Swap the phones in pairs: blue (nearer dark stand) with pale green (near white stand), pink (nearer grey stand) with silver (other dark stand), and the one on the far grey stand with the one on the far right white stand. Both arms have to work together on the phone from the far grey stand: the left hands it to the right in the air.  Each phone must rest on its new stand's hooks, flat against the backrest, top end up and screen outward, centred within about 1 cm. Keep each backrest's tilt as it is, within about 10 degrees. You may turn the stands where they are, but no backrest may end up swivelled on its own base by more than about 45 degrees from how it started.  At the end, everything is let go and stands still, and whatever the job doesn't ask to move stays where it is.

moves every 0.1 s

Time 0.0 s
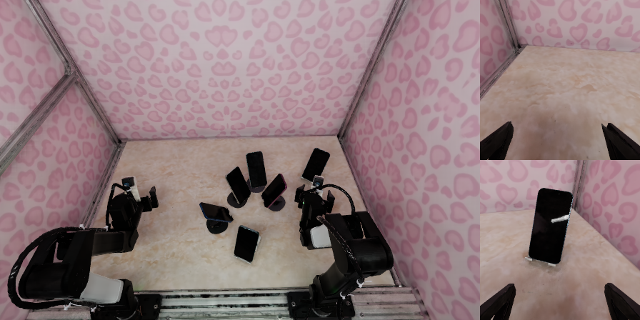C550 R571696376537528589593491464091 L399695375487533593599500514091

R501498503499501501500 L504499501500502499493
R502497505497501502500 L508498503499503499493
R503492512495503504500 L517495506498507497486
R504483519495504506500 L524491510498510496486
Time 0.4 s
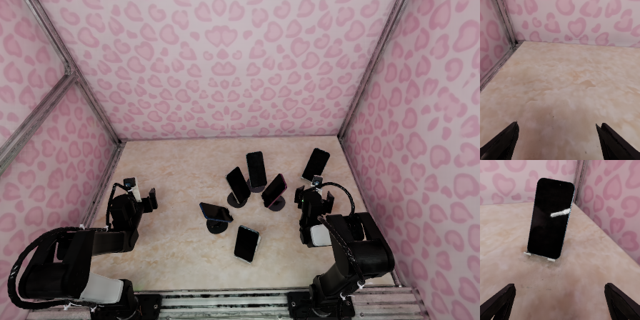C550 R571697378537533587593489464091 L401696375490537592599500511076

R505478526494505509500 L535482515498514494486
R507481525490506510500 L542477518498517493486
R507491517489506509500 L535480514498514493486
R507494515487506509500 L537483513497515493486
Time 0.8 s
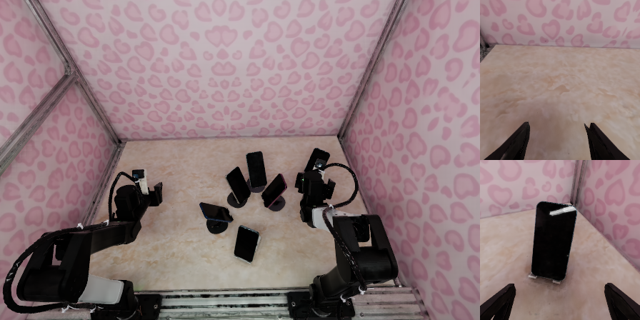C550 R572690387538541583592494461091 L411692380505539592600494497055

R507495515485507510500 L539486511495515492487
R507491518486507510500 L539484513496515492492
R507492520485507511500 L542483514496517492500
R508498517482507511500 L543488513494517492500
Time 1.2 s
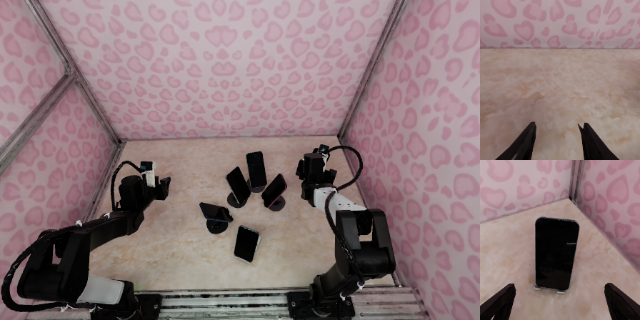C550 R574685395539552576590497456091 L422687384522541588598488482045

R508502513483506510500 L540491511494517492500
R507499513483507511500 L542489511494517492500
R506497513482507511500 L543488512494518492500
R506496513484507511500 L541487511494517492500
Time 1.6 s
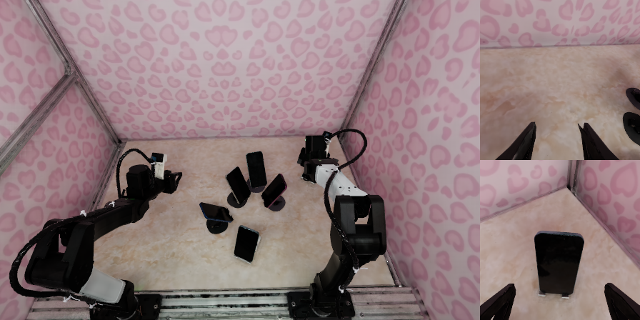C550 R576681403538566565587499451091 L434685388539544581592480467045

R506496511484507510500 L543486511494518492500
R506499506483507510500 L544487510493518492500
R505500505485506509500 L542488509494517492500
R505500503486505508500 L543488508494518492500
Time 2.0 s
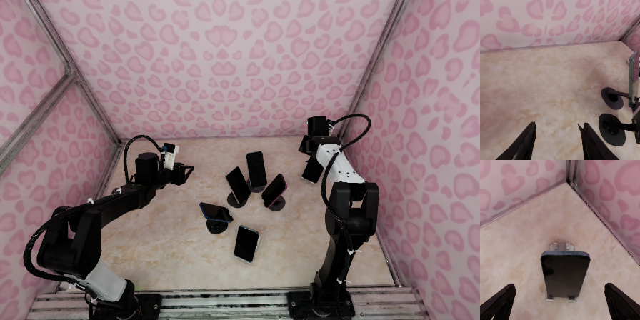C550 R577678409535575556584500446091 L446681393555545571584472453045

R504502499487505507500 L544488508493519492500
R504501499489504506500 L541487508494518492500
R503503495492503504500 L543486507494518492500
R502504492494503503500 L544486506493519492500
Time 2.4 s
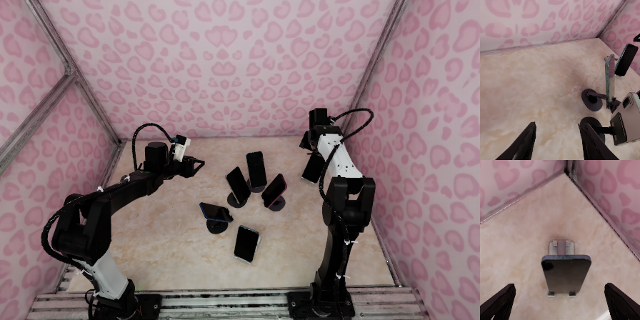C550 R578678411533581549583500444091 L458678397568544558573464442045

R502503493496502502500 L541487506493518492500
R502500496498502501500 L542487505493519492500
R502499498 L543487504492520492500
R503498499 L540488503493518492500
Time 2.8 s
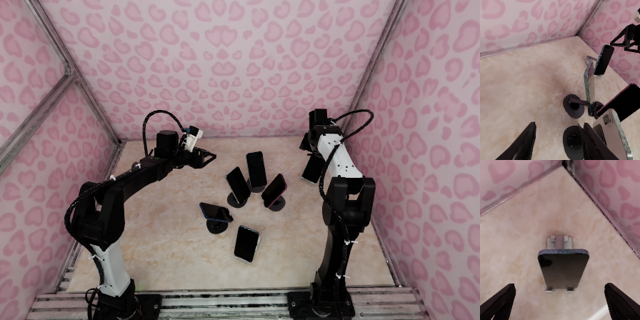C550 R578679409532582546583499444091 L470674402580541544559456433045

R503498500 L541488502492519492500
R502498501 L541488501491520492500
R502500500 L538488502492518493500
L535490499492517494500
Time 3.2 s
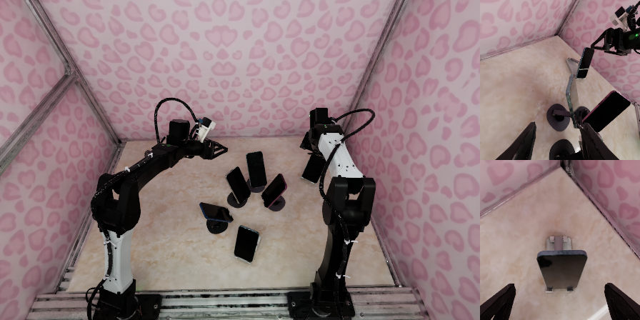C550 R578678409533583546582499443091 L482671407589536528544449426045

L530493495492516495500
L526493496493514495500
L522496495494512496500
L517498494494510497500
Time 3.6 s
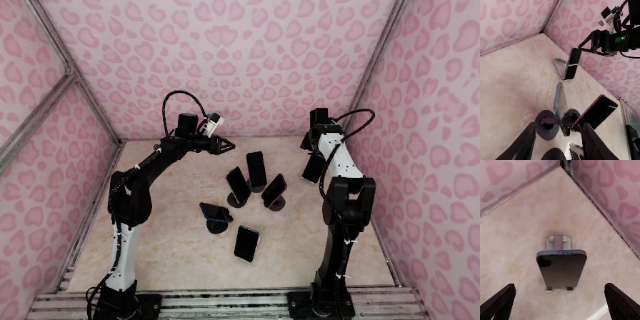C550 R578678409533583546582499443091 L490669408593533517534445424045

L514497494495509497500
L512497494496508497500
L512497494496508497500
L512497495497508498500
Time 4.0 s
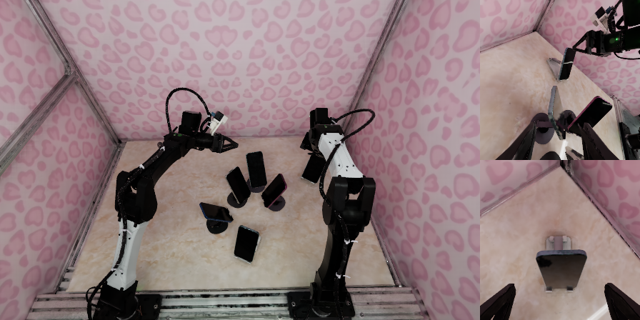C550 R578678409533583546582499443091 L493668409594532512529442424045

L513497495497508498500
L511498494497507498500
L508500492497506499500
L505501492497505499500
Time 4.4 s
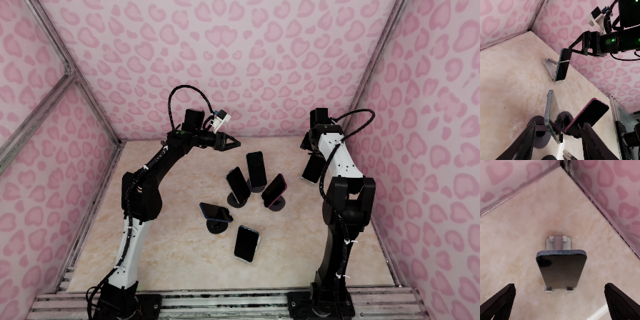C550 R578678409533583546582499443091 L495667409595531508526441424045

L504500493498504499500
L503500494498504499500
L503500495499503499500
L503500495499503499500
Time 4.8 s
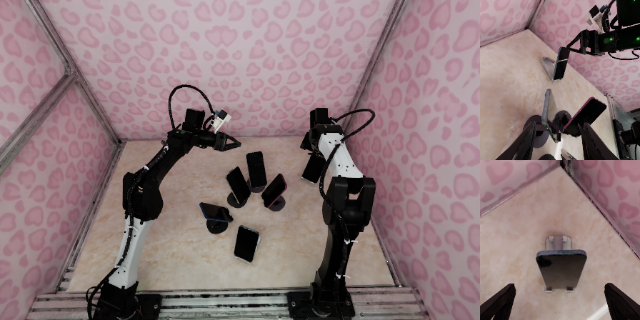C550 R578678409533583546582499443091 L495667409595530506524440424045

L502500496
L502501497
hold
hold
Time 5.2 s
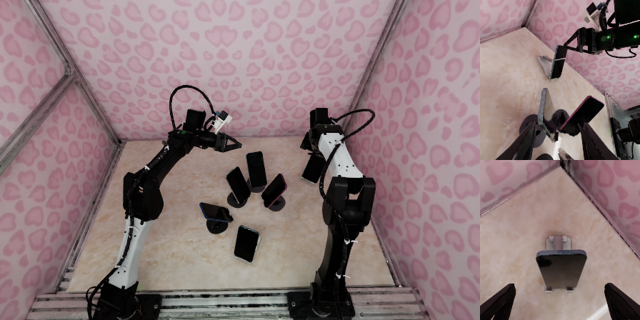C550 R578678409533583546582499443091 L496667408595530504522439424045

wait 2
R500505502 L501506502
R500509504500499501500 L503512502501501499500
R502515506501500502500 L506521502
R503520507501500503500 L509529501500502497500
R503523506500499503500 L512536500498501497500
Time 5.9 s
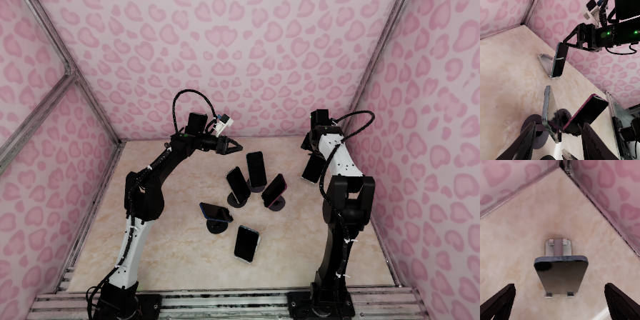C550 R580681411533582546581500442091 L497673408596529502521438424045

R502523507500498503500 L513537500496501497500
R501522508 L514532500495500498500
R501521508 L514525500495499498500
R500516506 L509515500497499498500
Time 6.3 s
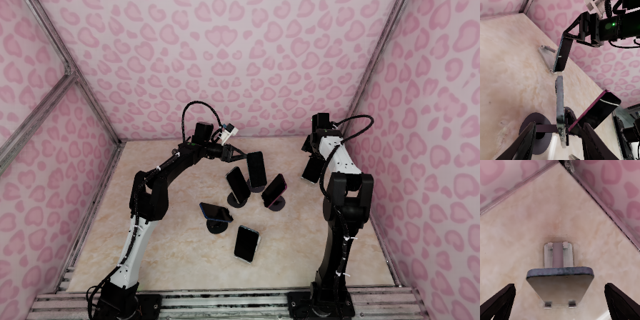C550 R582687413532583547581502441091 L502683407596528500519434427045

R499515504499498501500 L511508503498497499500
R499513503 L513505506499496500500
R498511502 L511504507500496501500
R499511502 L511504507500496501500
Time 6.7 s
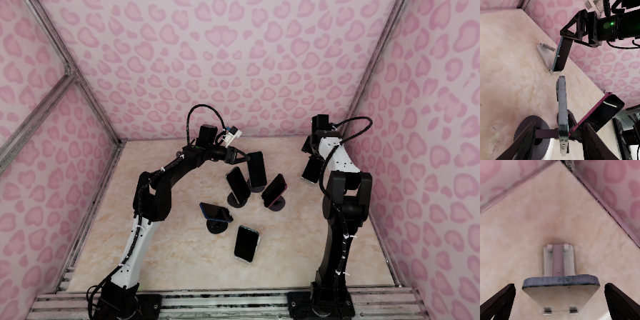C550 R582689414532583546581502441091 L505686406596528499519432429045

R499511502 L510501508501495501500
R500511502 L508500509501495501500
R500509502498497500500 L508498507501496500500
R499507501498497500500 L509497505500497500500
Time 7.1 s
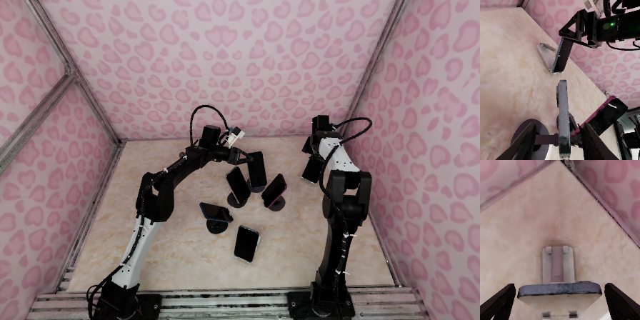C550 R583691415532583546581501442091 L508686406596528499519432430045

R499505502499497500500 L508497503498498500500
R499501502499497500500 L508497503
R499500502 L505498503498497500500
R499500502 L502500503498497500500
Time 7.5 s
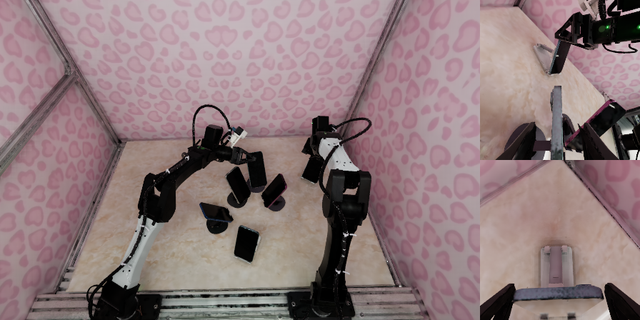C550 R583692415532583545582500442091 L510686405596527498518431430045

R498499502 L500500505499497500500
R498498502 L499500505
R497498502 L499500505
R498498502 L499500505
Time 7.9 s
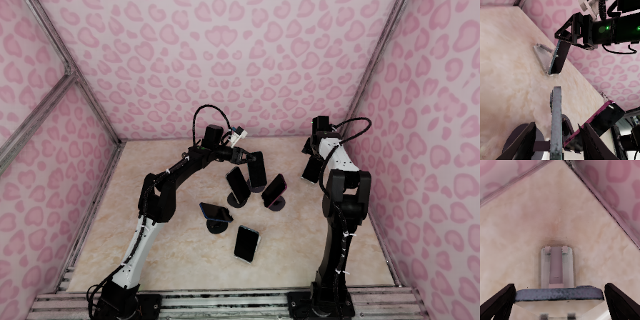C550 R583692415532583546582500443091 L511685405596527498518430431045

R498499501 L499501505
L499502504
L499502503
L499503501
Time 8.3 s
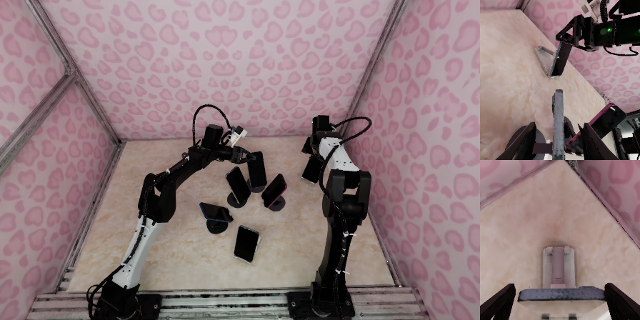C550 R583692416531583546583501444091 L511685406596527500519430431045

L499502501
hold
hold
hold
hold
L500498499
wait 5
R500500500500500500493
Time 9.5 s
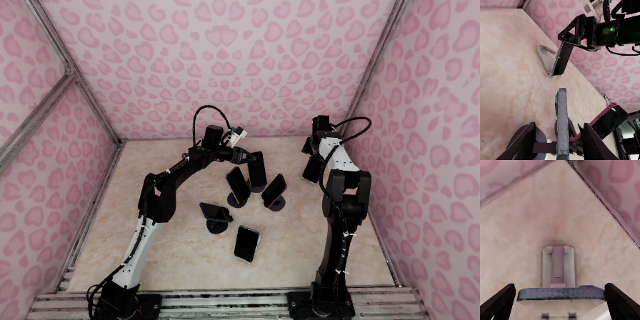C550 R583692415531583546583500444090 L511686406596527500520430431045

R500501500500500500493
R500500500500500500486
R500500500500500500486
R500500500500500500486
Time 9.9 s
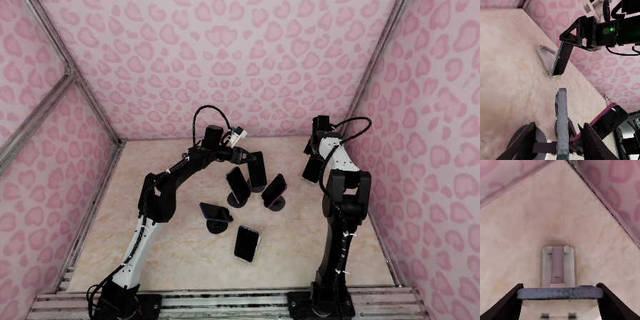C550 R583692415531583546583500444073 L511686406596527500520430431045

R500500500500500500486
R500500500500500500486
R499500500500500500493
R499500500500500500493
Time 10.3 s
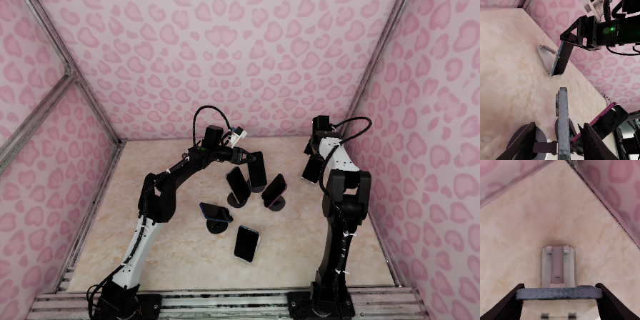C550 R583692415531583546583500444072 L511686406596528500520430431045

R499500501501502500493 L500498500
R499500501501505500490 L500498500
R499500501501510500490 L500498500
R501500500501515500490 L500498500
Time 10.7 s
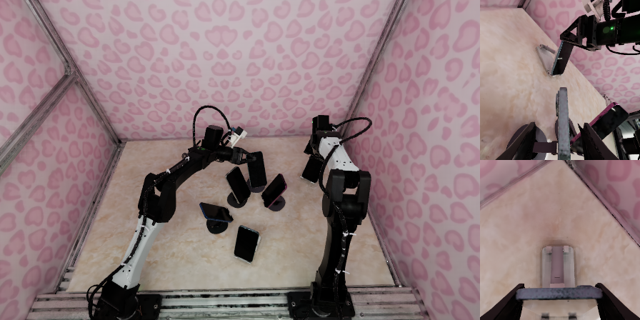C550 R583692416532583545580501441072 L511686406596528500520430431045

R502500499500520500490 L500498500
R502500497500523500490 L500498500
R503500495500525500490 L500498500
R504500492500525499490 L500498500
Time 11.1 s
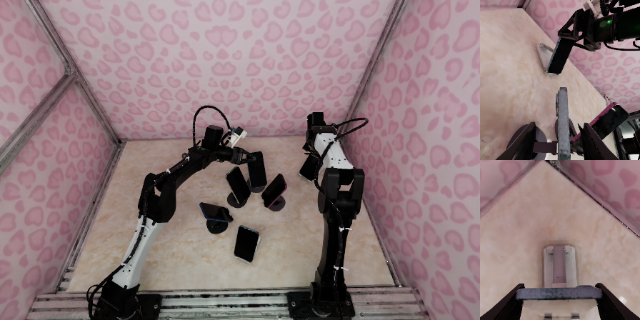C550 R583692417539584539568502427072 L511686406596528500520430431045

R505500491499521499490 L500498500
R505500491499517499490 L501498500
R504500491499512498490
R504501491499508498490
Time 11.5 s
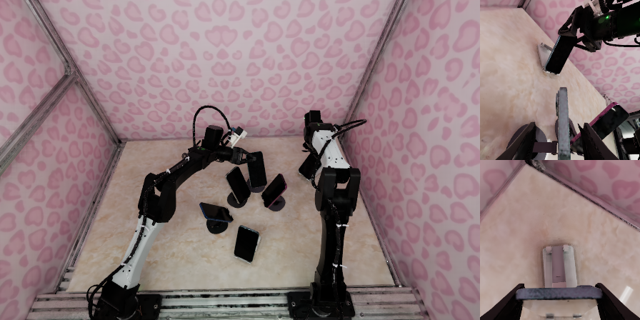C550 R584691416543584534558503418072 L511687406596528500520430431045

R504501493498502497490 L500498500
R504501494498496497490 L500498501
R504501494498493497490 L500498500
R503500495498489497490 L500498500
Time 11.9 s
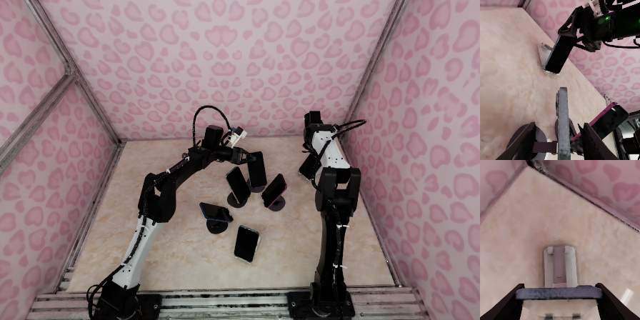C550 R584691417543583536560503420072 L511687406596528500520430431045

R500500494498491498490 L500498500
R501500493497494499490 L500498500
R503500493497497499490 L500498500
R503500492497498499490
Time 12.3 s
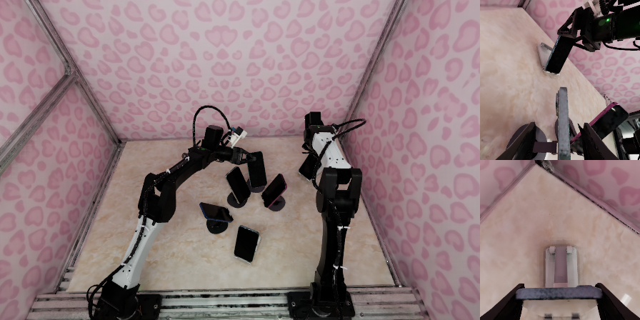C550 R583691417542582538565503424072 L511687406596528500520430431045

R503500492
R504500492
R504500492
R503500493
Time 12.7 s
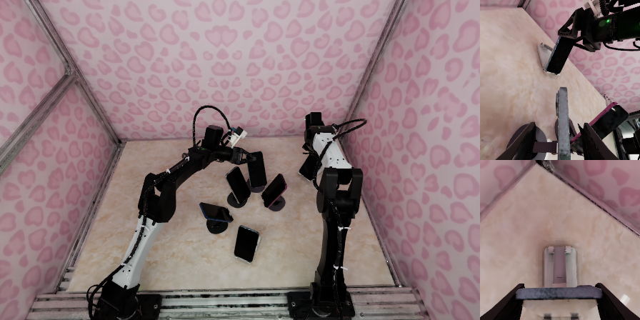C550 R584692417541583538566502425072 L511687406596528500520430431045

R502500494
R501500495
R501500495
R500500496
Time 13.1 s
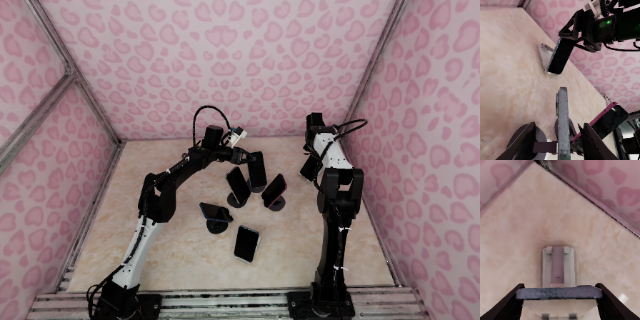C550 R584692416541583537566501425072 L511687406596528500520430431045

R500499498
hold
hold
hold
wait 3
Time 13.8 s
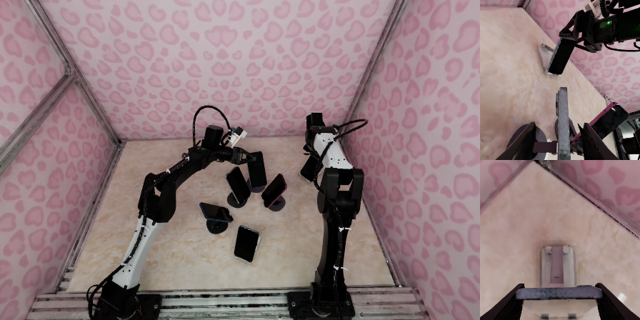C550 R584692415542583537566500425072 L511686406596528500520430431045

hold
L500499500500500500493
L500499500500500500493
L500499500500500500486
L500499500500500500486
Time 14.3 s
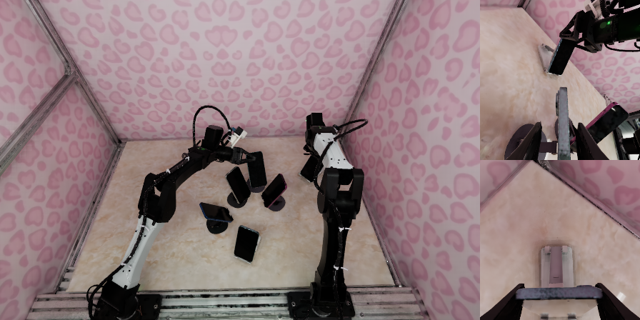C550 R584692415542583536565500424072 L511686406596528500520430431030

L500499500500500500486
R499499502 L500499500500500500486
R499499502 L500499500500500500487
R500499502 L500499500500500500490
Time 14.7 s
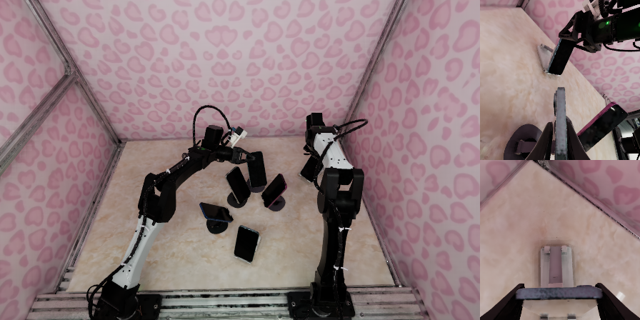C550 R584692415542583536565500424072 L511686406596527499519430431009

R500499502 L500500501500500501492
R500499502 L500501502500499501494
R499499502 L500501502500499501495
R500499502 L500503501500499500495
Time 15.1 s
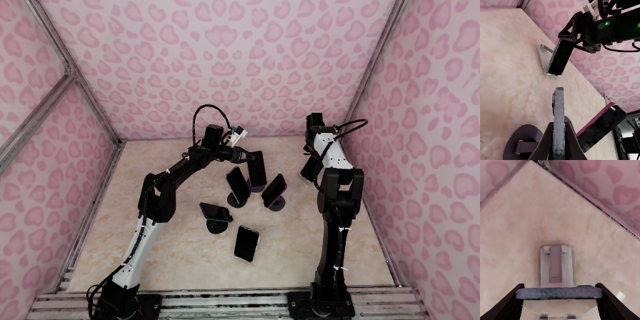C550 R584692415542583536565500424072 L511685406596528500520430431008

R501497504 L500500501499499501493
R502494505500501500490 L501497501498499502493
R503487506499501499490 L500488502498498503493
R504483510499501498490 L499482502498497504493
